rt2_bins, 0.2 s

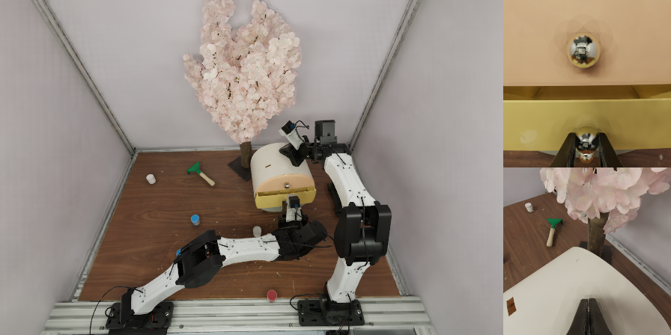R 482 -179 265, 54 67 -51, 79 -61 3, 0. L 327 -191 140, 98 9 -16, 9 -100 -1, 23. Camera -121 -76 890, 64 2 -77, -1 -100 -3

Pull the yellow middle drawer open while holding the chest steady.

0 128 128 128 128 128 128 255 111 126 128 128 124 121 212
